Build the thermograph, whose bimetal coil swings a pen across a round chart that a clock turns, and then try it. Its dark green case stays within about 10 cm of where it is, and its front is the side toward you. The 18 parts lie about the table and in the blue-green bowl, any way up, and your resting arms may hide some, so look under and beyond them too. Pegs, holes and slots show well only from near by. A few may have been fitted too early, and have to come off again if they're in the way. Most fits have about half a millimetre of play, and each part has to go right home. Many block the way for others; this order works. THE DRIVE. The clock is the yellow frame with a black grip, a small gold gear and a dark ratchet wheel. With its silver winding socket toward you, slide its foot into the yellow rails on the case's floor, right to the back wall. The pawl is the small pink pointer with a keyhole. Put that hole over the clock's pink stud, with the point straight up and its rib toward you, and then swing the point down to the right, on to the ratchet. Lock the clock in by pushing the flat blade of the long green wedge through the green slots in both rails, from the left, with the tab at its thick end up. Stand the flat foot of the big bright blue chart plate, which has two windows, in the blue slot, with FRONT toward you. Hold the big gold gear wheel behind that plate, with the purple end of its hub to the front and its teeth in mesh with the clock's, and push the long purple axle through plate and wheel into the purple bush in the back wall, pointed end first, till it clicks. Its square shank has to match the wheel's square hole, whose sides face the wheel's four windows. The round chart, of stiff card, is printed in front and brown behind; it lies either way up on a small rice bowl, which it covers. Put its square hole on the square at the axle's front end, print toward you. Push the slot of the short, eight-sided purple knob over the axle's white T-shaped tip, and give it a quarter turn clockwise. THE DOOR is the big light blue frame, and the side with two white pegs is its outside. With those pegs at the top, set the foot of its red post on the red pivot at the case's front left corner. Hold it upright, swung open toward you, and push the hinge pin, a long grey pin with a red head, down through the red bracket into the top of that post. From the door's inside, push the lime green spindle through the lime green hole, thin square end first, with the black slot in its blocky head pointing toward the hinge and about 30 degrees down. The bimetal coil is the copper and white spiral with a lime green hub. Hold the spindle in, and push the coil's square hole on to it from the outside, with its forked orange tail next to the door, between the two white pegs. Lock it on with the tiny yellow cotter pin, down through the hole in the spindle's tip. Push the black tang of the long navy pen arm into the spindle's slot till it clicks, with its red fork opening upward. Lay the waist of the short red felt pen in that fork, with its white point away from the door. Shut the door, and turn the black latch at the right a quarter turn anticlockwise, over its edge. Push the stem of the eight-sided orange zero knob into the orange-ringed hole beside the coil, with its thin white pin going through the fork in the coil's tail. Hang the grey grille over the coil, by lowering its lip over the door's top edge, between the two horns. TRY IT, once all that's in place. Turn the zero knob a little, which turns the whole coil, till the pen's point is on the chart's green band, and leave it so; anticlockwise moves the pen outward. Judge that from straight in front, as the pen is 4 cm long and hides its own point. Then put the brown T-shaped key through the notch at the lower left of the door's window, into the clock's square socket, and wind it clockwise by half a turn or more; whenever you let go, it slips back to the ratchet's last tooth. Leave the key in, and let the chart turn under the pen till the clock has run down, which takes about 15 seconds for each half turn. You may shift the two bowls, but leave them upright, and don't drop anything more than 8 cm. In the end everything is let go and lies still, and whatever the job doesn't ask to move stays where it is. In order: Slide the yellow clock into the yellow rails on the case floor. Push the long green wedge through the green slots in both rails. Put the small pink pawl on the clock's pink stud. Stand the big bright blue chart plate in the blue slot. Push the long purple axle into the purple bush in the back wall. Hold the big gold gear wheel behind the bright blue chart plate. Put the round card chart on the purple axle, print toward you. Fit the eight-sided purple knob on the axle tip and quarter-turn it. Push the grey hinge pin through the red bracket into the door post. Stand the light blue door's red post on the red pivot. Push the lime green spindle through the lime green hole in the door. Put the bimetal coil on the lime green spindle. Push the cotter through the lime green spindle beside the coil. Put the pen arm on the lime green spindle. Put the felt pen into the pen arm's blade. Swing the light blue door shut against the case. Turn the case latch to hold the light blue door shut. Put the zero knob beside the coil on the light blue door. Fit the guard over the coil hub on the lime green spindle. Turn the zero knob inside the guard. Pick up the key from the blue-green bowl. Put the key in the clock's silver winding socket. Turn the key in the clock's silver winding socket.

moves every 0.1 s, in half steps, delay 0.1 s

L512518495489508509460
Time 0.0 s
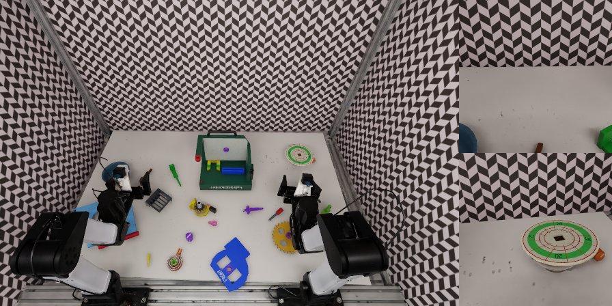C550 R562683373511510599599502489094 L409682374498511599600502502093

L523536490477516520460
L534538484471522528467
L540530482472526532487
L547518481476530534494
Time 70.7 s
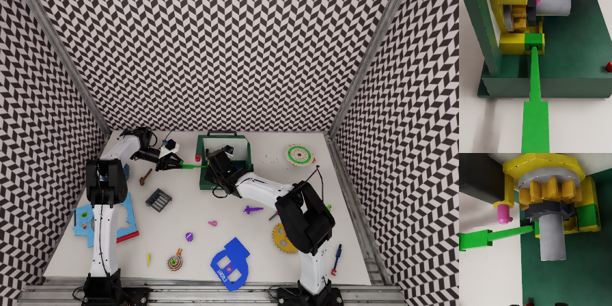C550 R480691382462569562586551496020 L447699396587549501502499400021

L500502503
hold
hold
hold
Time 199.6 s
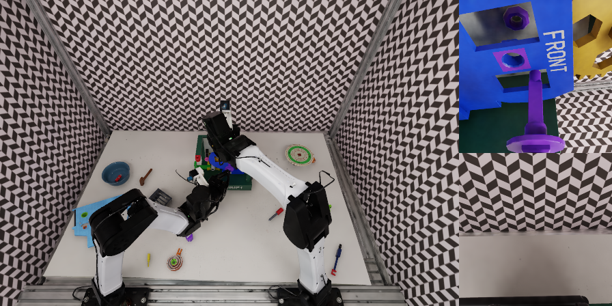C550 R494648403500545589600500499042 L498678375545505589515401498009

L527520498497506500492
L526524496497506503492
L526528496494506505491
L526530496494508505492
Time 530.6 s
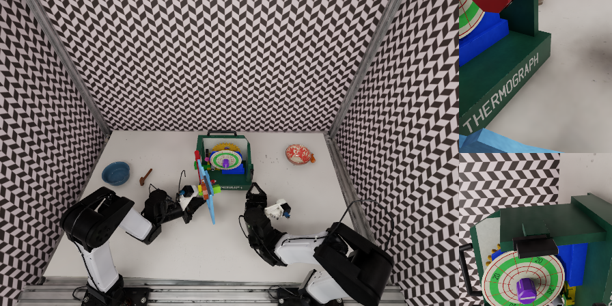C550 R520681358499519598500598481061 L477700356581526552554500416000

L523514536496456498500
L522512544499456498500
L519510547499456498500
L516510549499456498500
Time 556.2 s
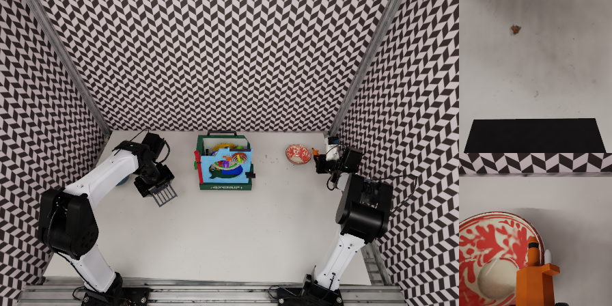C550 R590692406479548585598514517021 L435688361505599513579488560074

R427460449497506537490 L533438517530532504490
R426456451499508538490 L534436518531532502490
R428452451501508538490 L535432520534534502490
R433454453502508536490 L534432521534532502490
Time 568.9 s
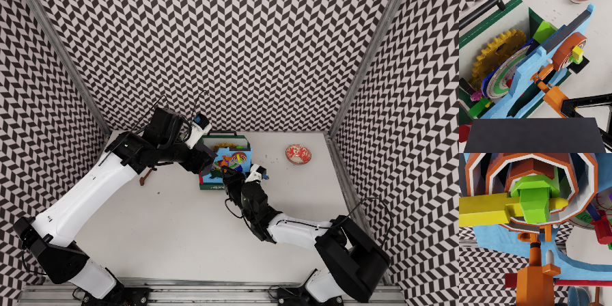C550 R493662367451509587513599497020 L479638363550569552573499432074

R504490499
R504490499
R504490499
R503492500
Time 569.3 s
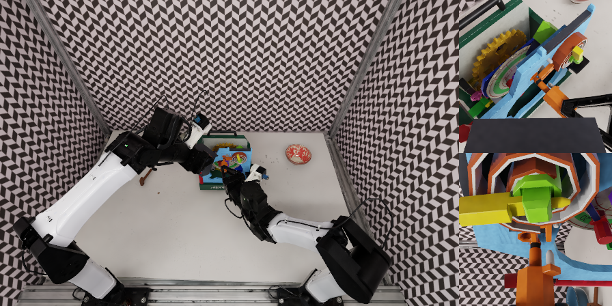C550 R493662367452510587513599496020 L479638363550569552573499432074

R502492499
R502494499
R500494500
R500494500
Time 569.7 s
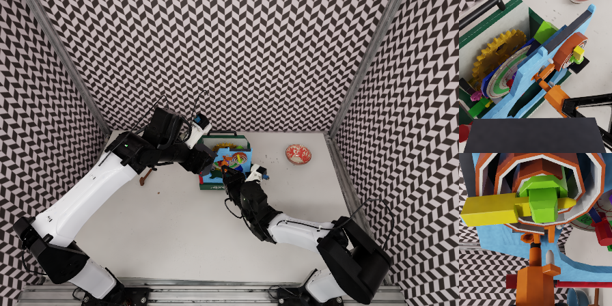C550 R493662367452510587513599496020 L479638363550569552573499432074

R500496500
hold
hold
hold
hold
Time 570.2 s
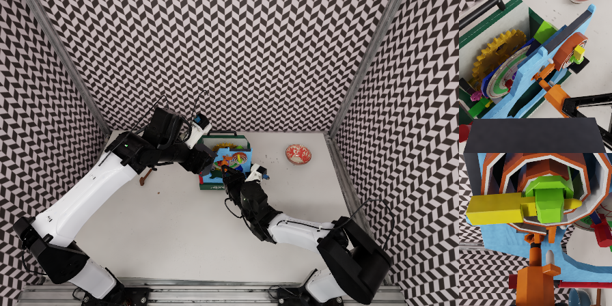C550 R493661367452509587513599497020 L479638363550569552573499432074

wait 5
R498502501
R500502503
R498502504
R497502505
R498502507
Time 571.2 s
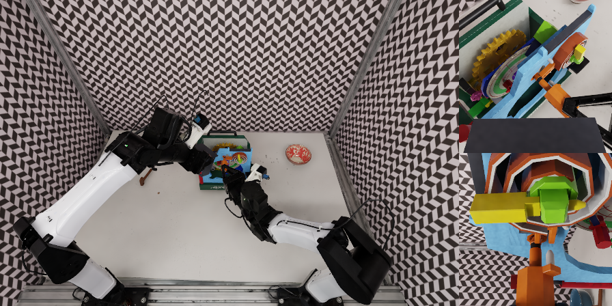C550 R493661367452508588512599497020 L479638363550569552573499432074

R497504508
R497504508
R494506508
R495506510
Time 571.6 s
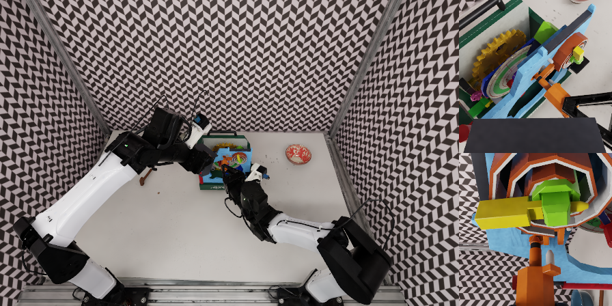C550 R493660367453508588512599497021 L479638363550569552573499432074

R494506508
R494506508
R492506507
R492506507
R494504505
R497504503
R498504501
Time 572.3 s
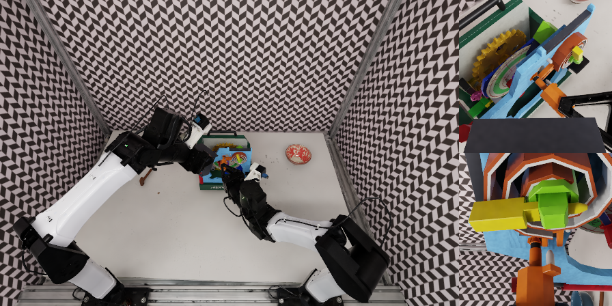C550 R493660368453508588512599497021 L479638363550569552573499432074

R498504501
R497504500
hold
hold
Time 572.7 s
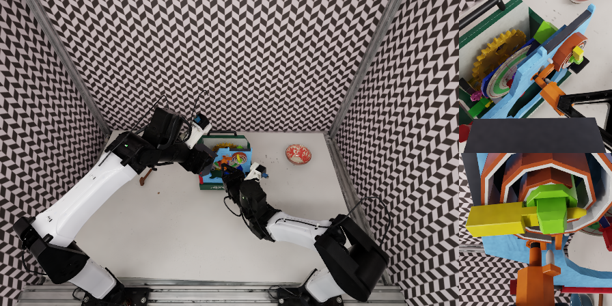C550 R493661368453508588512599497021 L479638363550569552573499432074

hold
R500502503503496503490
R500504506504494505490
R501504510503494503490
R499502508
R498502507
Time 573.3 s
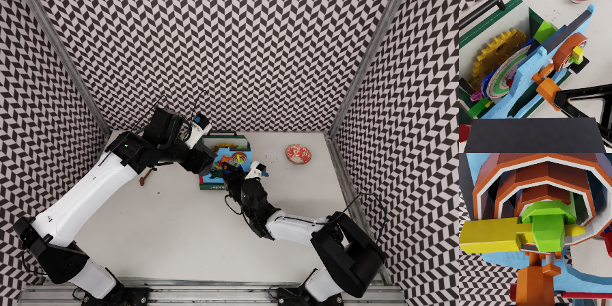C550 R493661370451507587511599498021 L479638363550569552573499432074

R498502510
R505500515500502500490
R512498516500506500490
R517498517502510499490
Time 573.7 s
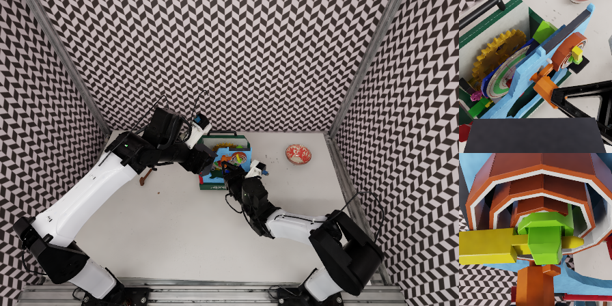C550 R493661371450506587510599499021 L479638363550569552573499432074

R521496519503512500490
R520496517503512500490
R520496517503512500490
R516496513502510499490
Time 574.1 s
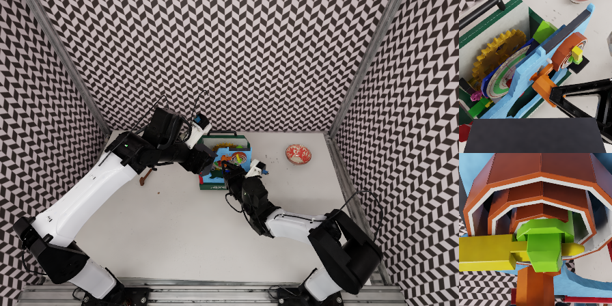C550 R493661371450506587510599499021 L479638363550569552573499432074

R511498509500506500490
R507500505
R501500502500502500490
R497502497500500500490
R497502497
R497502497
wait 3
R500502500499500498520
R502502499499500498520
R500502500499500498517
R502504499
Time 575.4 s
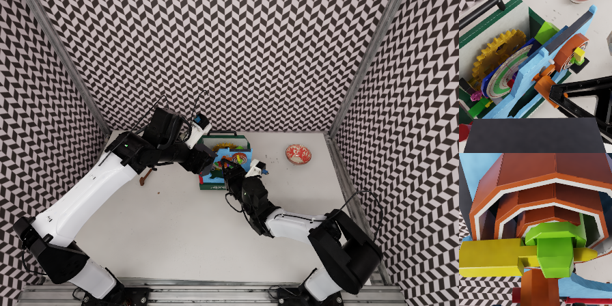C550 R493661372450506587510600499039 L479638363550569552573499432074

R502504499
R502504499
R500504497
R502504499
R502504499
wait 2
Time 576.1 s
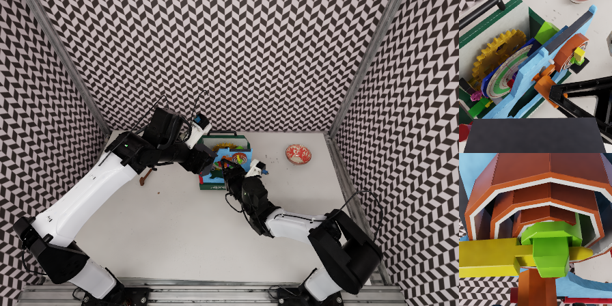C550 R493661372450506587510599499039 L479638363550569552573499432074

hold
hold
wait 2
R508498491 L499488508507484499490
R516500481500502500500 L500474516511470498490
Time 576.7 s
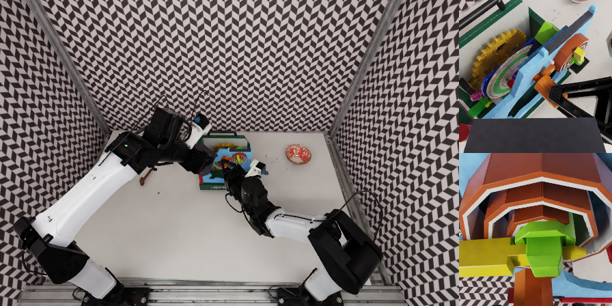C550 R493661371450507587511599498039 L479638363550569552573499432074

R528508465499504498500 L506460513519460494490
R536522453495504497500 L510444512525456492490
R541530438492506494480 L519432510528456489490
R546530428491506492480 L522422507529456488490
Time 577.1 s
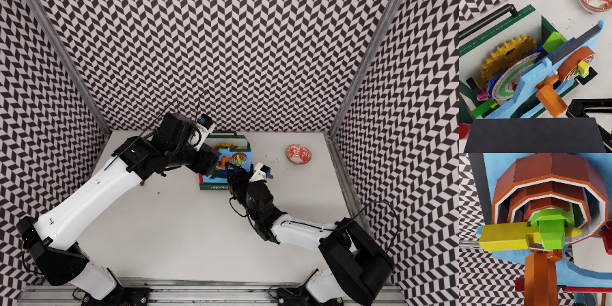C550 R497660366451506587510599499035 L482636362541567562582503443074

R540528439491506492490 L516424510528462486490
R543528439492506491500 L519428513527464485490
R544534438491504489500 L520434511527466485490
R541538438490504488500 L522438513525468486490
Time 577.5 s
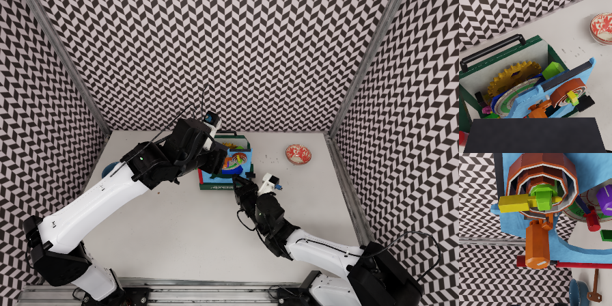C550 R503660355451507587511599498020 L488628361534558574589505455074

R530526431495494488500 L525446513525468483490
R518520426501484489500 L523454517527464482490
R511524433501482489500 L517460520526466481490
R513518444508476485500 L524480516527464482490
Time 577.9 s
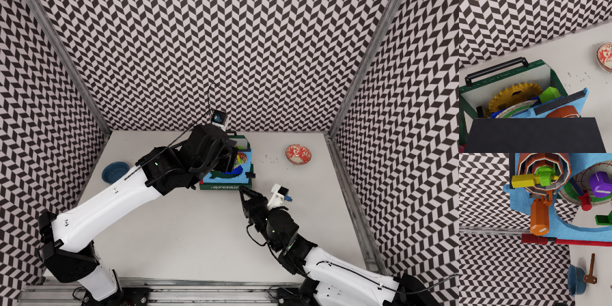C550 R508658344448505585511599501020 L494625361527549583594505467074

R517516456516470481500 L529498515528460481490
R527514474526470478500 L535526507530456482490
R532508491534470476500 L538550501527456485490
R512512495526474478500 L521534503522464486490
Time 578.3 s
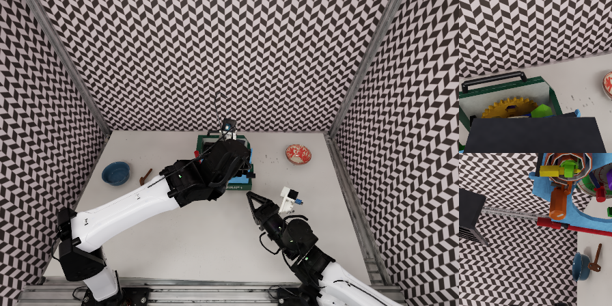C550 R515655339441497580514598513020 L501629361516538591598503481074

R504514502526472475500 L514528498521468487490
R502508506532472475500 L511526491522470489490
R508508512530478477500 L508522488519474491490
R507516520530476474500 L514538483513482497490
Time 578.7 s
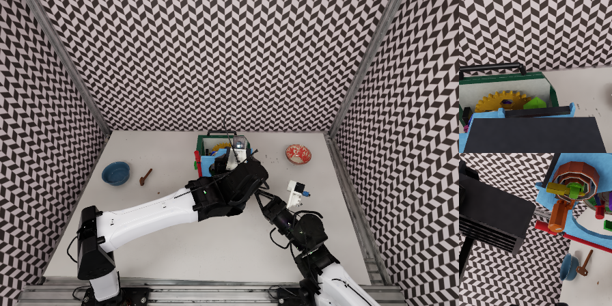C550 R520656343435495576524594526020 L506637359506531595600501493074

R505518527532474470500 L514540483511486501490
R510524542534474466500 L503524492510488499490
R504524544535470464500 L497508497507490499490
R497504545541464465500 L493496501506490498490
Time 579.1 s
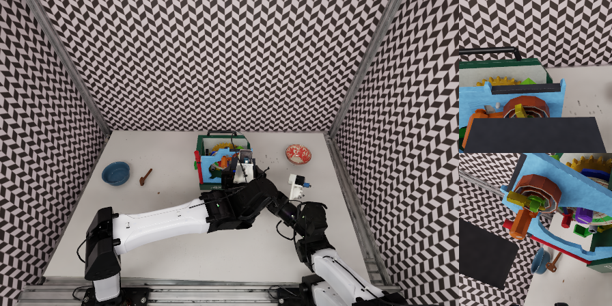C550 R523666351430503571536588532020 L510644356503527596600502497074

R498488547546464468500 L490490504506492498490
R498494547545464466500 L493492504506492500490
R501508547541464467500 L494492502504494502490
R504510550536468469500 L494496502
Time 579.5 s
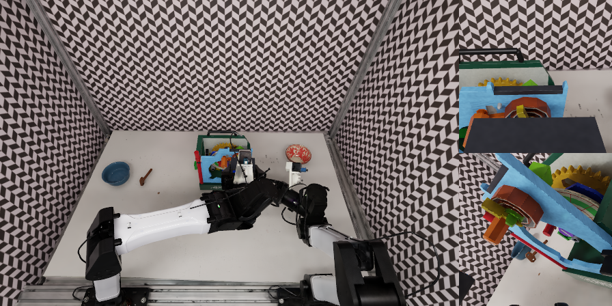C550 R525668361421505561543576549020 L509644356501526597600500499074

R505508549530474474500 L496496501
R505508536523480480500 L498496501
R504516529517482483500
R504524526513484484500
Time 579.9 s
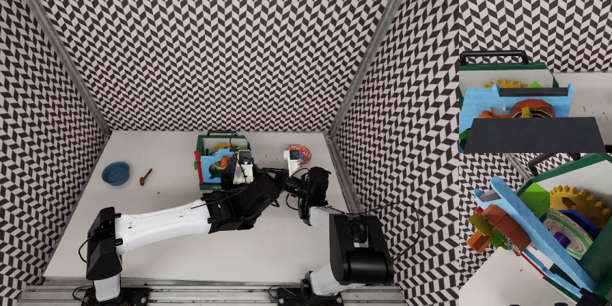C550 R526667369415506553545561565020 L509644357499525597600501501074

R504524526511484485500
R504522523509486487500
R502522514505490490500
R502520511502492493500
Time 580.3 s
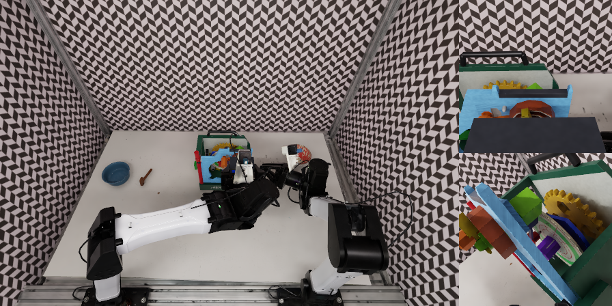C550 R527668374413508548545552573020 L509643357499525597600501501074

R502520511502494493500
R504518517502494493500
R506518519502494493500
R506518516500494494500
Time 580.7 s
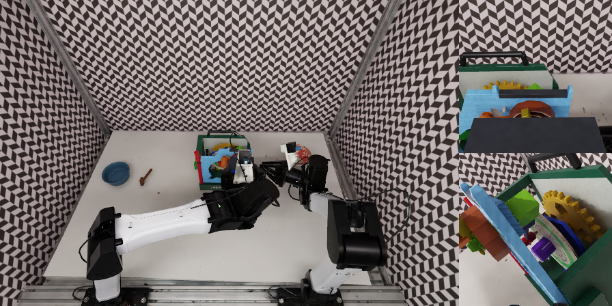C550 R527668376412510546545548576020 L509643357499525597600501501074

R505520509497496497500
R504520505496496498500
R501520502494496500500
R503518503494498500500
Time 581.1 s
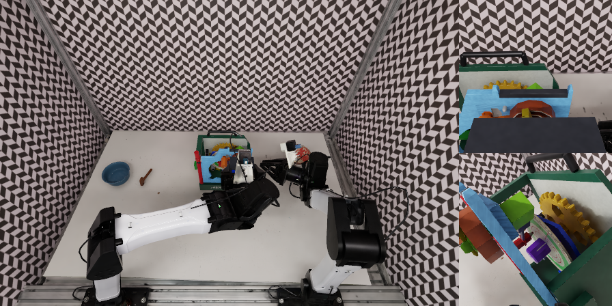C550 R527668377411510545544545577020 L509643357499525597600501501074

R503516503494498500500
R503516503
R503514503
R501510502
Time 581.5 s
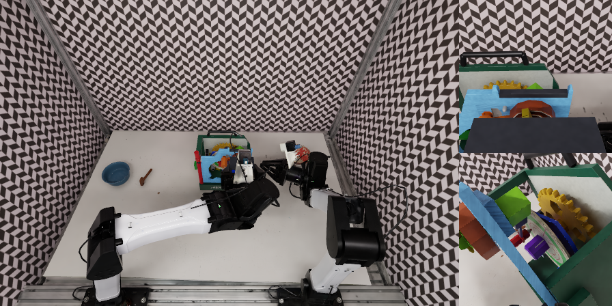C550 R528669377411511544544546577020 L509643357499525597600501501074

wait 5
L502500499
L500500497
L507498499502504499490
L513496500502508499490
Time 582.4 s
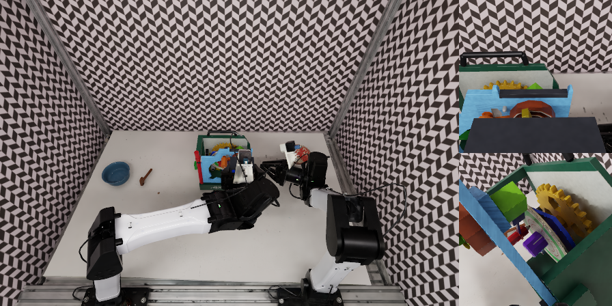C550 R528670377411512543544547577020 L509643357499525597600501501074

L511496525500506497490
L506500550
L502504570
L498502581
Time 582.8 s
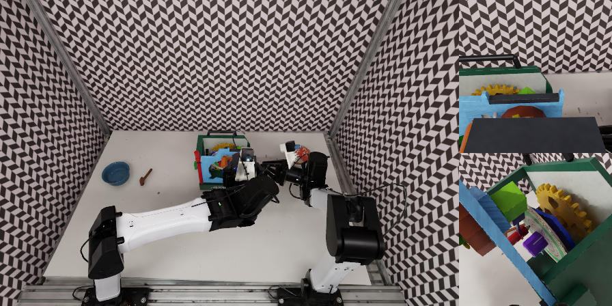C550 R528670377411512543544547577020 L510643360501525597600502498074

L502498557
L503496543503502495490
L502496536503502495490
L500498537503500495490
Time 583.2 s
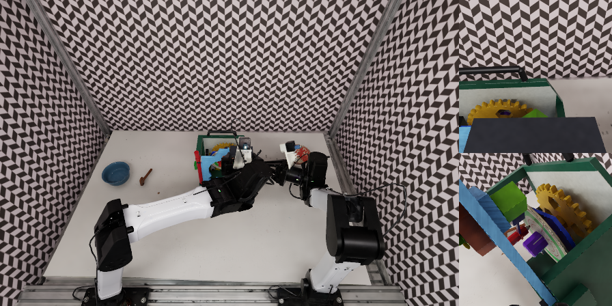C550 R528670377411512543544547577020 L509645370500526597600503499074

L497500537503498495490
L497496527503498495490
L502490514505500493490
L504492507505500493490
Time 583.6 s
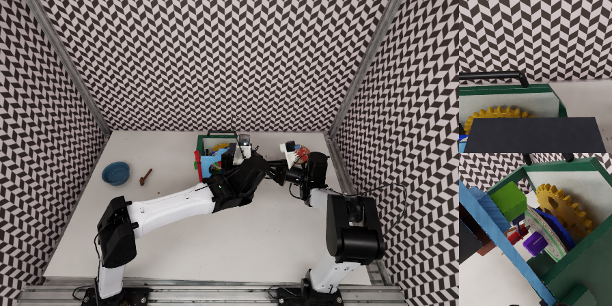C550 R528670377411512543544547577020 L508646374499526597600503500074

L504498507505500493490
L501508507503500495490
L499516508
L498524507
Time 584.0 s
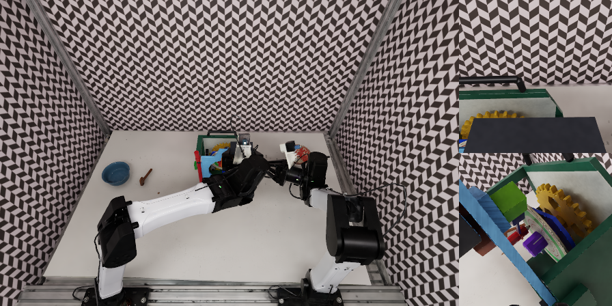C550 R528670377411512543544547577020 L509645374500524597600501500074

L497526508
L497520505
L497514505
L497514505
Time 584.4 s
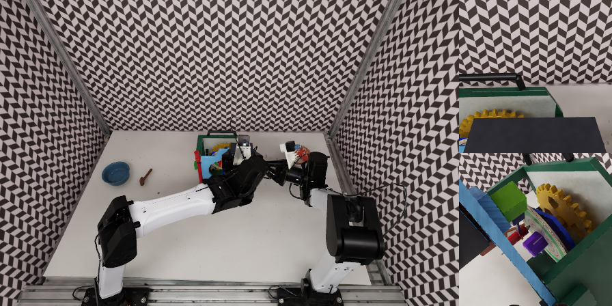C550 R528670377411512543544547577020 L509647375500524597600501500074

L497514505
L497514505
L497510503
L498506501
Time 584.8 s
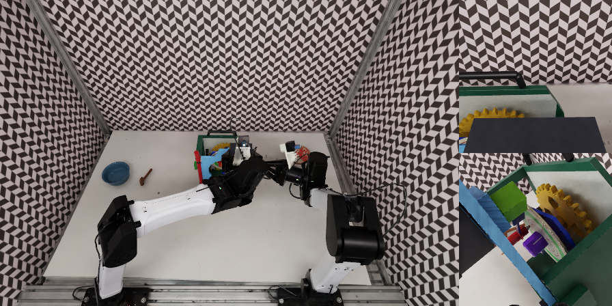C550 R528670377411512543544547577020 L508648375500524597600500500074

hold
hold
hold
hold
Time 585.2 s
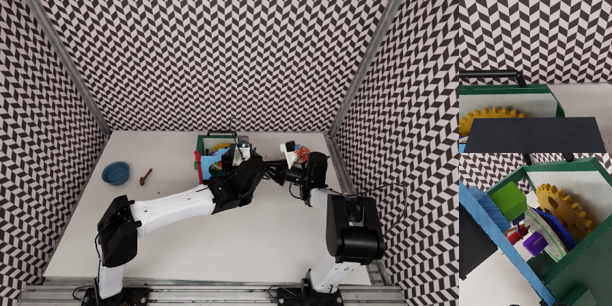C550 R528670377411512543544547577020 L508649375500524597600500500074

L500504500498500501490
L498508501
L498508501497500503490
L497510503
L498508501
L498506501
L497508500
L497510500
L497510500
L500510500499500498490
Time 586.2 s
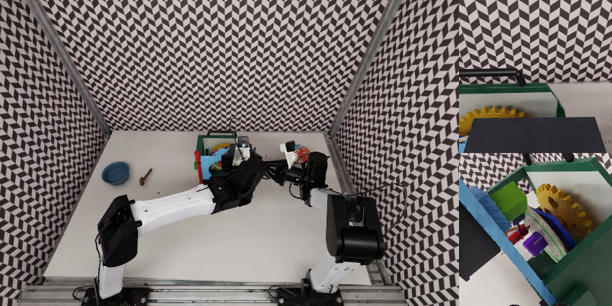C550 R528670377411512543544547577020 L508649376500525597600500500074

L500514500497500500490
L499518498
L497518500
L497514500
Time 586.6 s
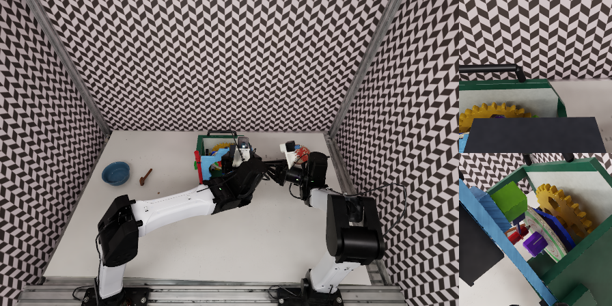C550 R528670377411512543544547577020 L508651376500526597600501500074

hold
hold
hold
hold
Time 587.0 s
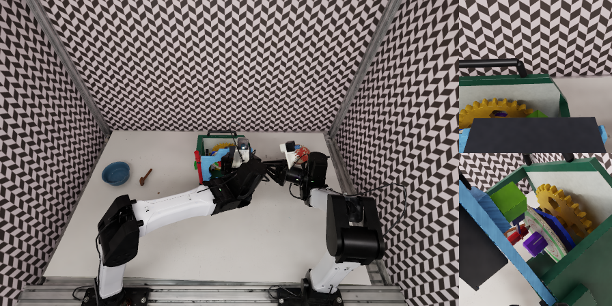C550 R528670377411512543544547577020 L508652376500526597600502500074

hold
hold
hold
hold
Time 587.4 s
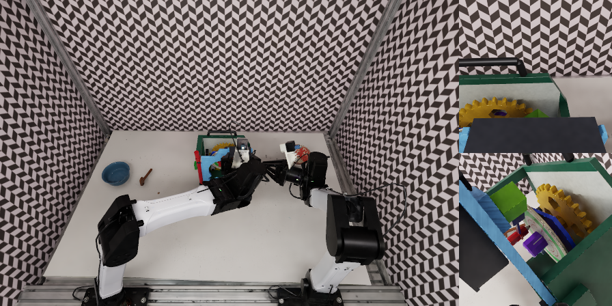C550 R528670377411512543544547577020 L508652376500526597600501500074

L500502500
L500504500
L500506500
L500506500
L500508500
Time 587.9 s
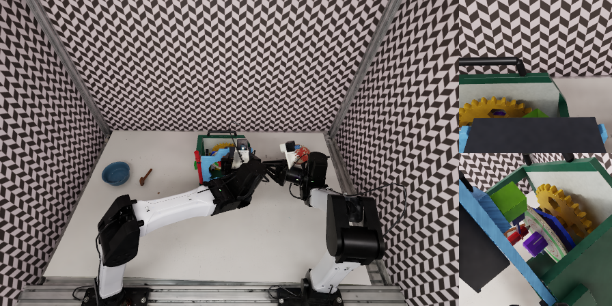C550 R528670377411512543544547577020 L508653376500526597600500500074

L500506500
L500504500
hold
hold
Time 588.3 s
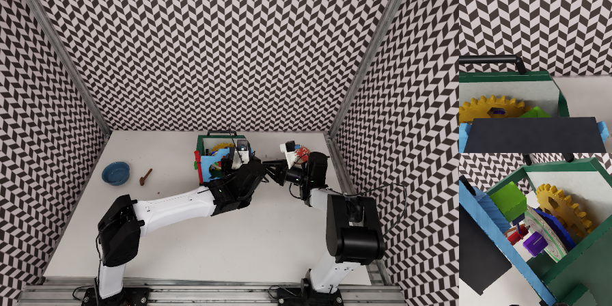C550 R528670377411512543544547577020 L508653376500526597600500500074

L500502500500500503516
L500500500501500502516
L500500500501500502515
hold
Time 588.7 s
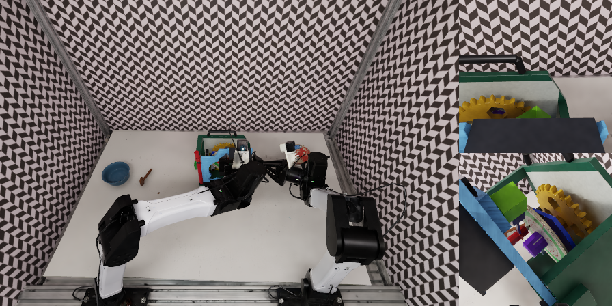C550 R528670377411512543544547577020 L508654376500526597600500500088

hold
hold
hold
hold
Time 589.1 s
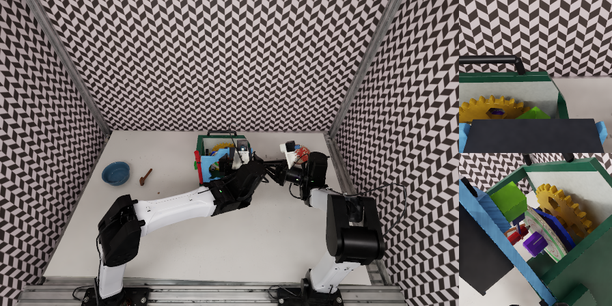C550 R528670377411512543544547577020 L508654376500525597600500500088

hold
hold
hold
R503506495504510489527 L494498484498496501500
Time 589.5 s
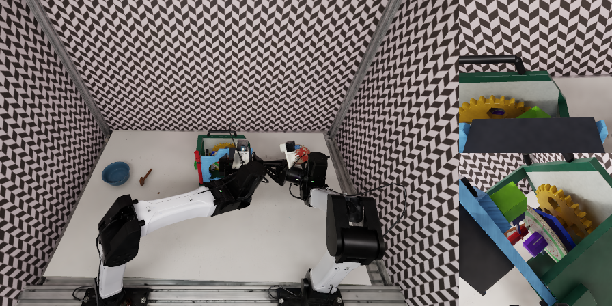C550 R528670377411512543544547577020 L508654376500525597600501499088

R509512489509520479527 L490498467497494500500
R509504474515526468514 L488500444494496502500
R507496457520528465500 L491498423491500502500
R502492453523526462500 L482486409486506502460
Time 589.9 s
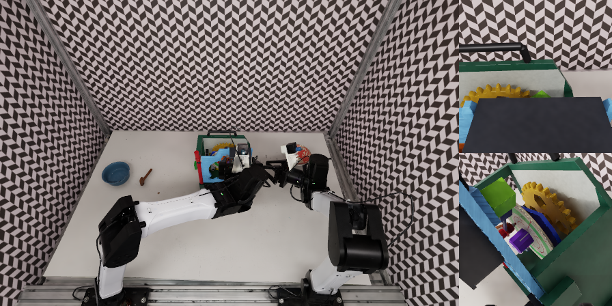C550 R530670376417517553555539574046 L508657372498527596600504501088

R498498454521528460500 L469472406480510499460
R497506463520528462500 L434472427472510498465
R498510467517530462500 L415478444466510498486
R502514477512524471500 L429488461470508499493
